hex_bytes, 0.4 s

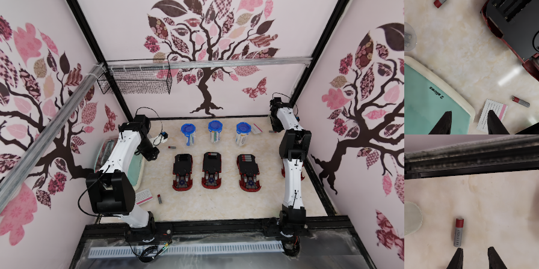R 466 778 704, 41 89 20, 1 21 -98, 26. L -268 679 452, 0 98 18, 72 13 -68, 39. Camera 860, -2 76 65, 100 3 0

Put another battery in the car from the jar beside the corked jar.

7407918C583C82079DB6280080080080080080093E
